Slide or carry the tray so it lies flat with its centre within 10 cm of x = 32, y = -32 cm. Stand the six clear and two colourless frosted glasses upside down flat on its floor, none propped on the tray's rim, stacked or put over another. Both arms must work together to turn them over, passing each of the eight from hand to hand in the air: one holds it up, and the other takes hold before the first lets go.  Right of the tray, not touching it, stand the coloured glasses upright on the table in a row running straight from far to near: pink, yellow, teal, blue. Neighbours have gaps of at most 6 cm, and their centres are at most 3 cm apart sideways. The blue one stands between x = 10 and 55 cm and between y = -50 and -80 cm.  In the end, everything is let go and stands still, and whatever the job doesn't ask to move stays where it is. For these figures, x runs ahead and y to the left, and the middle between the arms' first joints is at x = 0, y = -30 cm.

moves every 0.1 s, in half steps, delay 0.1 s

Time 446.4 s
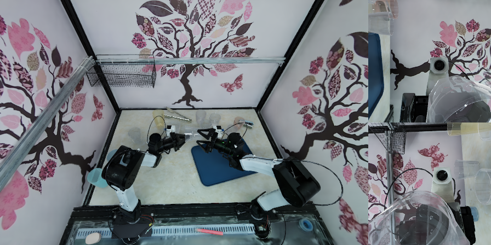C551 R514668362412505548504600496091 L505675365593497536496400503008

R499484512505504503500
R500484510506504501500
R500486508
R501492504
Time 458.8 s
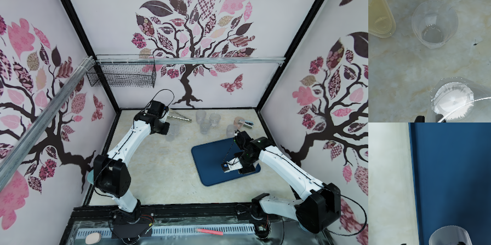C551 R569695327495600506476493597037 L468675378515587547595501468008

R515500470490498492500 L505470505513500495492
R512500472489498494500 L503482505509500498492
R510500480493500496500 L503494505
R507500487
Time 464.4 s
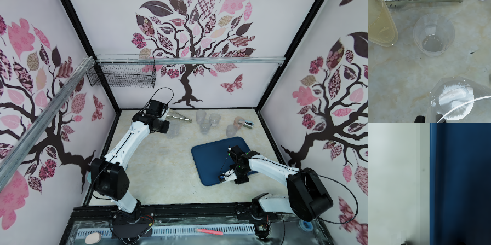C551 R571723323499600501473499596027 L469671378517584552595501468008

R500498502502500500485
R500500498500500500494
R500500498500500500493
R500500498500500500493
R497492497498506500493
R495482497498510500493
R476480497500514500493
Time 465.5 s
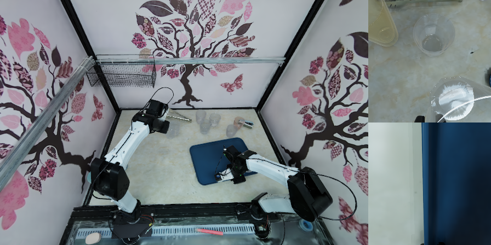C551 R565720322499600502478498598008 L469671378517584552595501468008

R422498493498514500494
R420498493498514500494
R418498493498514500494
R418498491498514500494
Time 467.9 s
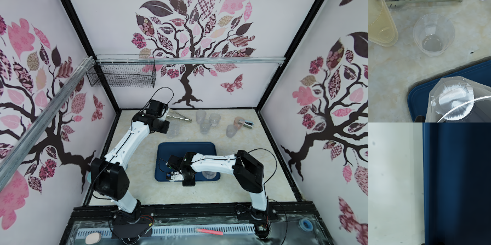C551 R504720319501600504497496600007 L469671378517584552595501468008

R485506484493498503495
R487506485493496503495
R488504487493496503495
R492504488493496503495
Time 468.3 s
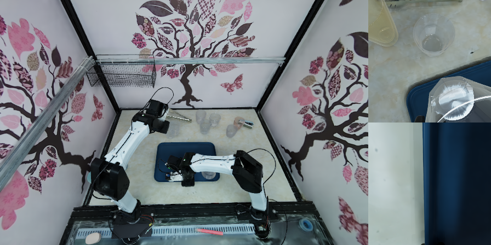C551 R503720319501600504497496600007 L469671378517584552595501468008

R494504490493498503495
R496502491496498501495
R496502491
R498502491
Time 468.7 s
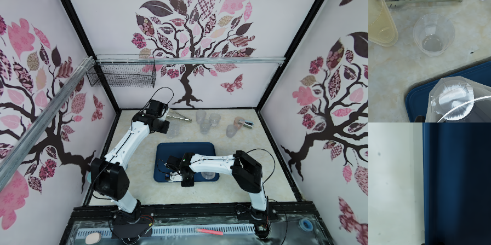C551 R502720319500600504497496600007 L469671378517584552595501468008

R497502493
R499502494
R499502496
hold
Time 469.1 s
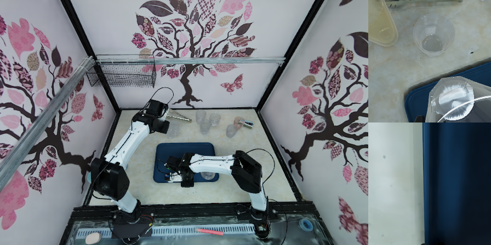C551 R502720318500600503497497600007 L469671378517584552595501468008

hold
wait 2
R502502500
R502504500
R502506500500500500530
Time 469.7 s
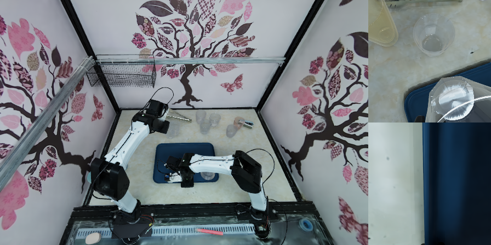C551 R502721318500600502496498600007 L469671378517584552595501468008

R502506500500500500530
R506504510504502499522
R511500525513506497500
R524486530517506489500 L510500500499500494492
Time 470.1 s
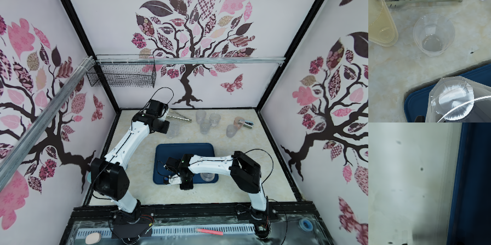C551 R500721313497600493493506600035 L469671378517584552595501468008

R537470526516506485500 L518500502497500487492
R536440522512508484500 L527500506496500479492
R529410518511508488500 L534500511494498472492
R509376526508514502500 L546498516493498466492
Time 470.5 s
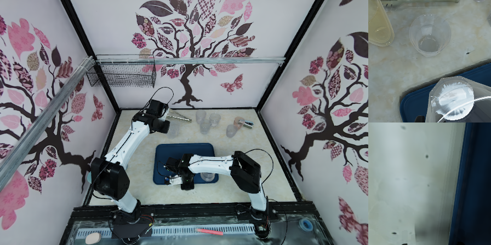C551 R502718312502600492493508599036 L471672378521584550595495468008

R495356532505522515500 L553494522494500460492
R494352540498532526500 L558490525494498452492
R497358544491542531500 L562488526493498445492
R499366553486550538500 L564486528492498441492
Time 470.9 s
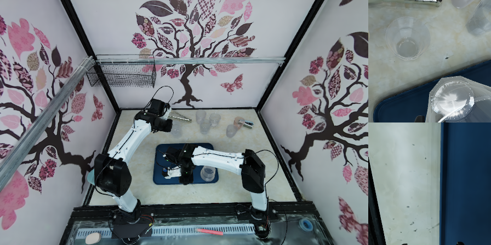C551 R499702315491599488500512599036 L477672380534582547593479470008

R496370558481554543500 L566484526491498437492
R495372562481556549500 L565484522490498434492
R495374562480558553500 L564488516488500432492
R503386560480558555540 L560494507488500432492
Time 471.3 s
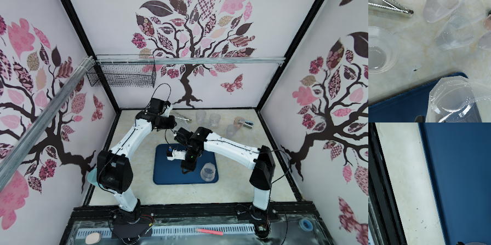C551 R498686323468592480521528594036 L486670383554572544584453474008

R510396559480558557540 L559496502486502433492
R522418558478558555536 L554490497488502432492
R526426559476560556516 L550478494492502433492
R530432560478560557509 L546476487492502433492
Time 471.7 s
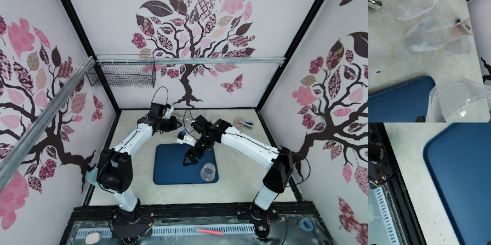C551 R502674331437575480538552577090 L494673383574555539565426482008

R532430562479560559500 L541466482494502433492
R535428565481560559500 L536456475498502434492
R539428568483560560500 L533448468501504437492
R543430567483560560500 L530442464505504440492
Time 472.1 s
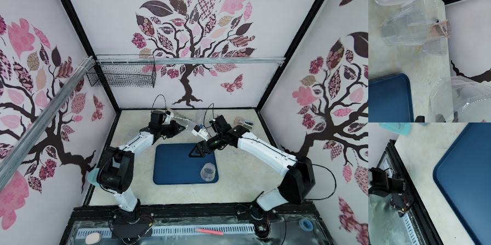C551 R508670336418557489542572556090 L498677380584540538546411493008

R547432567483560560500 L527438461508504444492
R552432564485560560500 L526442456507506448492
R558432566485560560500 L522446454507506450492
R562436562485562558500 L518452453508504455492
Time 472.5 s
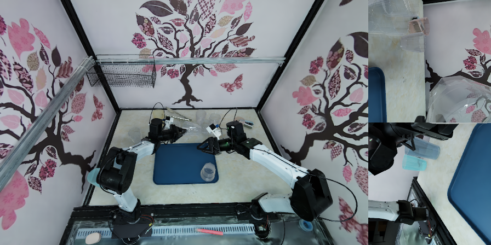C551 R518669343406532508533590527090 L502676375590519538521402499008

R567438561487562559500 L514462454505504458492
R564444557489558553500 L511472457503504466492
R562448554489558549500 L508480465502502470492
R555450551495552542500 L506490471501502476492
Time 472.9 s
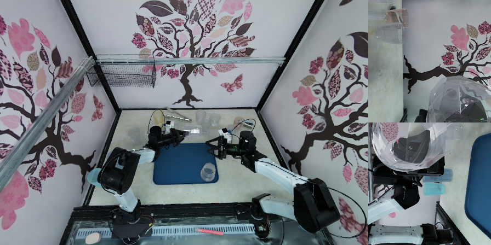C551 R527670347405516526517598504090 L504674369593505537505400500008

R552454546499548535500 L506498473500502480492
R542454542504542528500 L503500478501502486492
R536456541506538520500 L502502480500500490492
R529456535511532515500 L499498485504498493492
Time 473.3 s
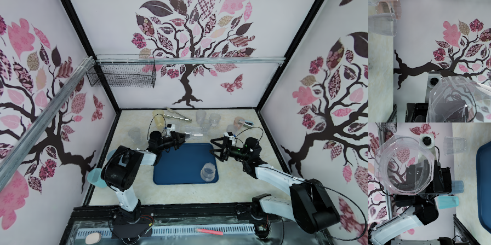C551 R531671349407509536507600494090 L505675366594500535498400503008

R525458534512528511500 L500498490503498495492
R524460530514526509500 L498500491
R522462529514524509500 L497502493
R522464529513524507500 L497502493
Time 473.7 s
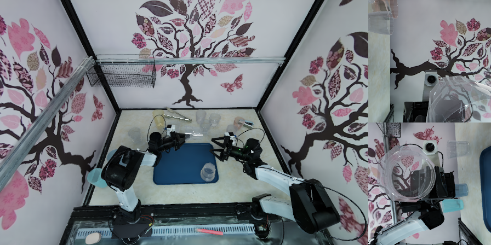C551 R531670349408507538505600494090 L505674366593498535497400503008

R522464529513524507500 L497504493
R521470525511522506500 L499504494
R516478522509518504500
R511490517503512503500
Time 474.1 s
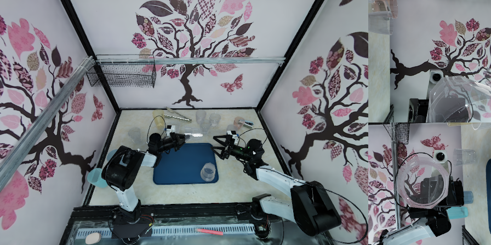C551 R533666352410502545502600499090 L505675365593497536496400502008

R506498511502508500500
R503500507
hold
R500504500
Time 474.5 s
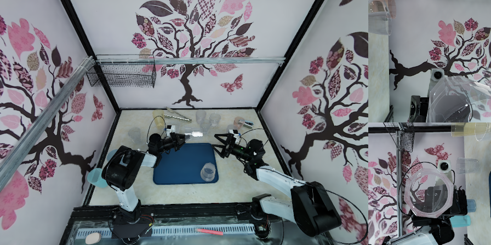C551 R534665353412501548501600500090 L505675365593496536496400501008

R498504498
R498504498
R498504498
R498504498
R498504498
R498504498
R498504498
hold
R492500507500500500500
R488496516502504500500
R471494529
R457486538
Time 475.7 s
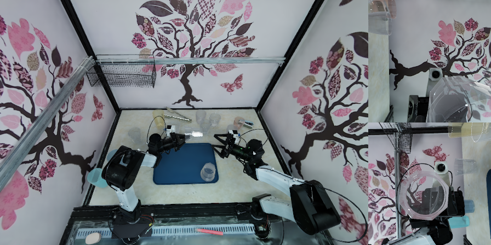C551 R533668354413504548502600497090 L505675365593497536496400501008

R439476546506502501500
R429470552508502502500
R432470549509502504500
R439476544507502504500
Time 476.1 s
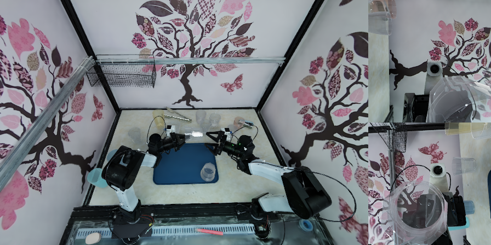C551 R522668360411505546504600496090 L505675365593497536496400501008

R456478533507504504500
R464476527507502504500
R470478514507500504500 L506500491502506500492
R476478507505498503500 L509500488502508502492
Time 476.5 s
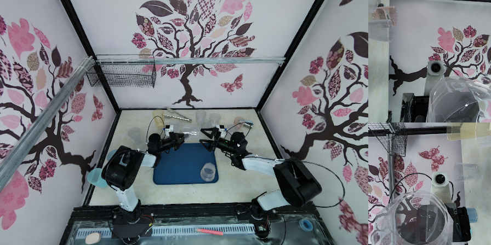C551 R518668364413505548503600496090 L503675367591496541495400502008

R479478502505496503500 L512500484502510502492
R481480502505496503500 L512500484502510502492
R489484506
R490484506 L492494507
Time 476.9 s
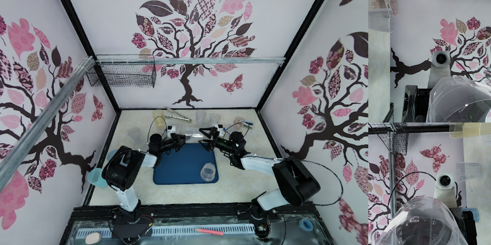C551 R516668364412504547503600497090 L506676364594498535497400503008

R491482504 L492494509
R496486501 L494494509
R498494502 L494494507
L494494507
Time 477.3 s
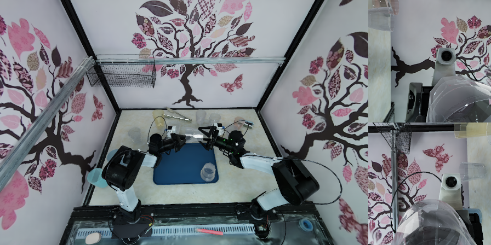C551 R515665364412502547502600499090 L506676364594498534497400503008

L496494507
L497494505
L497494503
L499494504
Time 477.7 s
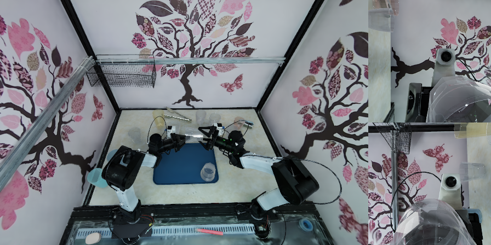C551 R515666364412502547502600499090 L505676364594498535497400503008

L500494502
L500494502
L500494502
L500494502
L500494502
L500494502
L500494500
L500496500
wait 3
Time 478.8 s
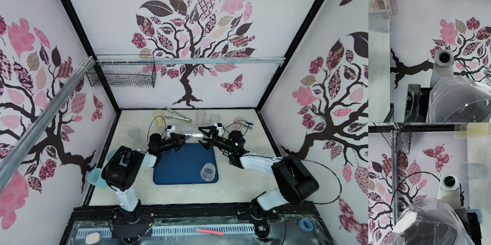C551 R515666364412502547502600499090 L505675365593497535497400502008

R500500500500500500460
R498500500500500500460
R498500500500500500460
R498500500500500500460
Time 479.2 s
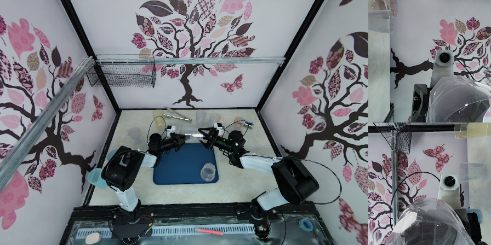C551 R515666365412502547502600499069 L505675365593498535497400502008

R498500500500500500460
R498500500500500500460
L500500500500500498522
L498500500500500498522
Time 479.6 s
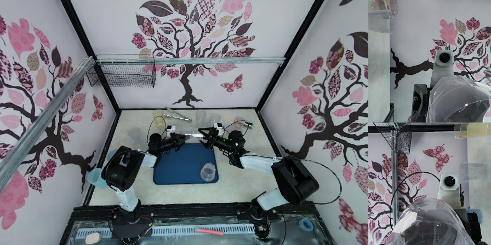C551 R515666364412502547502600499069 L505675365593497535497400502010

L498500500500500500517
R503498503 L500504500
R512500501500500498490 L489512494497504503500
R517504497498496498490 L478516489495508505500
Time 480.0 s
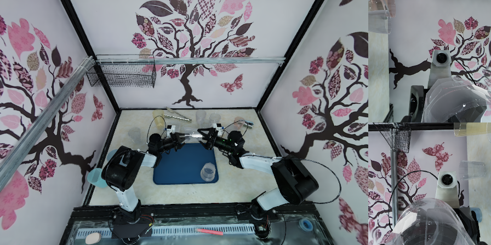C551 R514666364411503546502600499069 L505674365593496536496400501029

R529510498500496492490 L455524492492506509500
R543514501501496488490 L440532491489506514500
R540518504504496482490 L440538495488506520500
R534522505503494476490 L446540496486506526500
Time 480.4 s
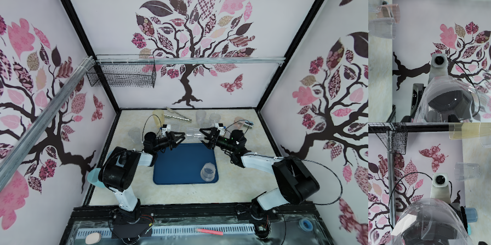C551 R518668366412506546505600497069 L497675367593499538498400502029

R515520505507490469490 L455544501485508530500
R506514510510488463490 L460542506485508534500
R499516514514486456490 L463536512484508537500
R497524516513484450490 L465536513483508539500
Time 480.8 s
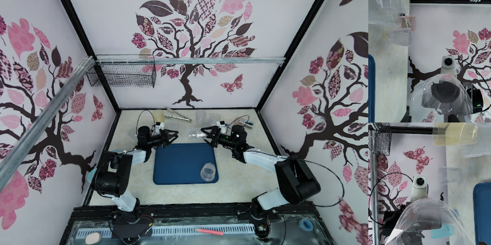C551 R520670370413519545522598501069 L487676372591514540513401504029

R493534521512484443490 L463538512483508543500
R493544525511484439490 L461542510480508547500
R497552522510484435490 L452546512476506552507
R503552513508484432490 L445554517473504558507
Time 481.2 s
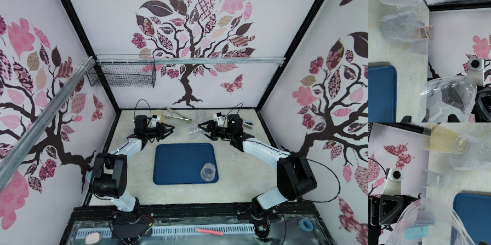C551 R518670376416534543542590511069 L482673378587529540531405503030

R512548503511482431490 L433564518470502565500
R520546494511484431490 L423570516466502572500
R528548485511484431490 L412562508467502577500
R533548480511484431490 L403554502468502581500
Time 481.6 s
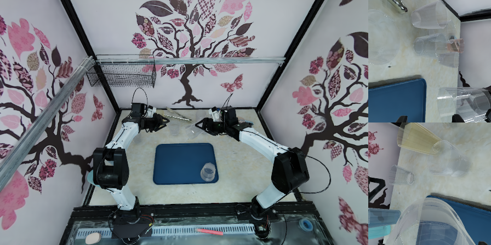C551 R518672379428556541568570523069 L470672390570558542561421506035

R538544475511484431490 L394550487470502584500
R542540474511486431490 L388550478470500584500
R545536471511486431490 L383548463470500584500
R548532469510486433490 L379544455470498582500
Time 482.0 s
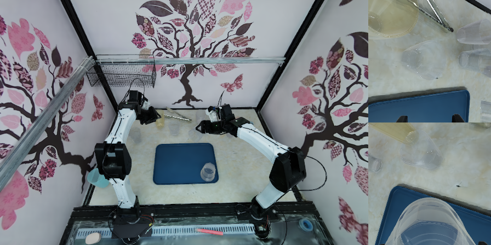C551 R521675378443570542582547532069 L457670394545578543584447509035

R548530467510486437490 L383540452473498578500
R548528465509488440490 L387536453474498574500
R544522467507490448490 L402542462478498565500
R542514466508490455490 L414542471482498555500
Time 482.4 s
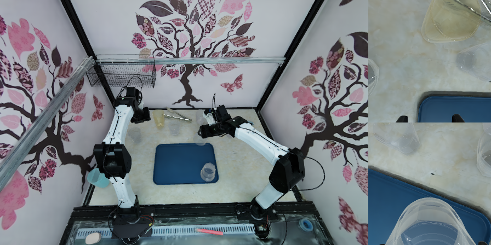C551 R525678374461581544589521540069 L441671391513591540597480514035

R537504471508492463490 L432554475483498541500
R533498472509494469490 L446566476481498531500
R528494475507494479490 L463566480483500521500
R524492474503496484490 L477556485485500513500
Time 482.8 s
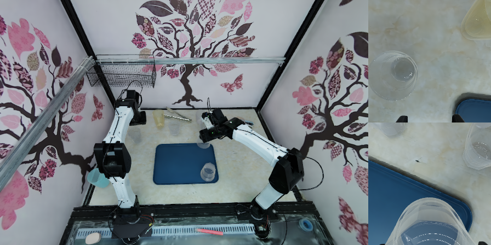C551 R527681371474585545589503545069 L431678389493593535599502516035

R523492478503498488490 L486542487488502508500
R521498480500498492490 L493532486489502504500
R518498481499498494490 L495528485489502504500
R518498481 L497528483487500501500
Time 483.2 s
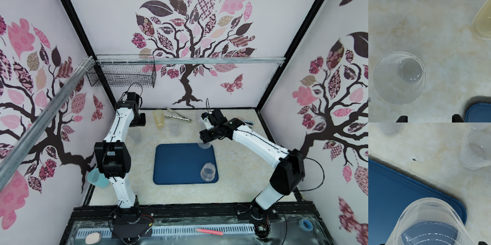C551 R528680370475585546589500546069 L429680390491593535599504516035

R518498481 L497528483487500501500
R518498481 L498528481487500501500
R516498485 L497526483487500501500
R510502490 L499520485489500502500
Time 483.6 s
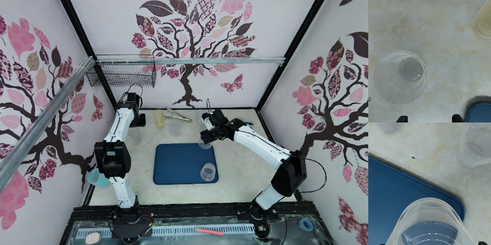C551 R529679369476585547588500547069 L429681389490594534599505516035

R507506495 L500512490492500500500
R504508499 L500512492494500501500
L501510496
L500506498
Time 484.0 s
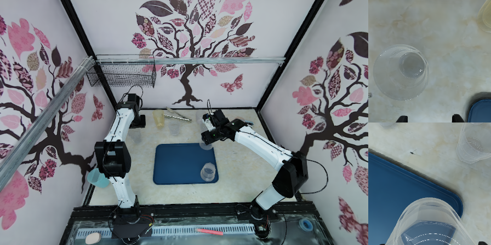C551 R530680368477586546588499547069 L429682388490594531599506516035

L500504500
hold
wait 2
R492508510503500503490 L499508514504502499500
R484514519507502506490 L496518528508502500500
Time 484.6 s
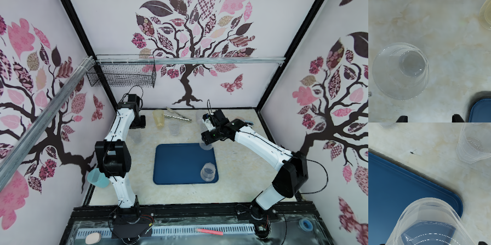C551 R530680368477586546588499547069 L429683387490595530599506515035

R483536523507502506490 L489540543510502500500
R482552525509502506490 L484554554510502500500
R486574519505502503490 L482570553508500500500
R489586514 L483578552509500498500
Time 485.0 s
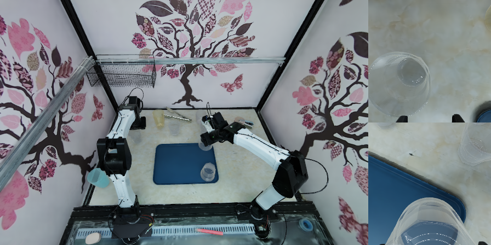C551 R530687369476585547588499547069 L427692392489595530599507515035

R491584512502502502490 L487574540509500498500
R492576510500500502490 L491566533509500498500
R492558510500500502490 L496548526507500497500
R492546509500500502490 L500536520507502497500
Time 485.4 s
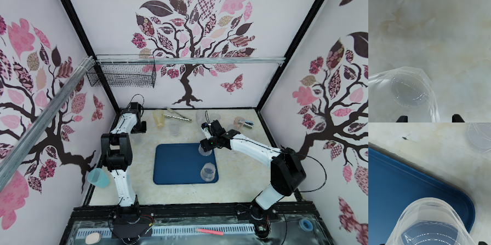C551 R531699368478586546588498547069 L425704394489595528599507515035

R490530506 L502518519507502497500
R490520506 L501506515507500497500
R492514507 L501498515507500497500
R492514507 L501496513507500497500
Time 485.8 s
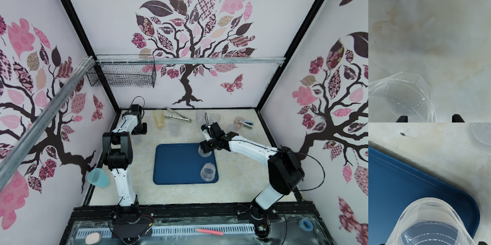C551 R530702368477585547588498547069 L425708395489595528599507515035

R495514505 L501498513505500497500
R495514503 L502498511
R498508502 L502498509
R496502499 L502498509
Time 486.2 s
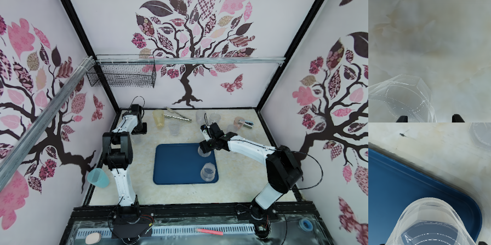C551 R530703369477586546588498547069 L425708395488595529599507515035

L501498506
L501498504
L502496502
L502496502
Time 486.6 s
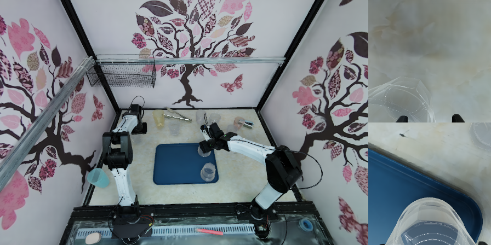C551 R530703369477586546588498547069 L425708396489595529599506515035

L500496502
L500496502
L500496502
L500496502
L500496502
L500496502
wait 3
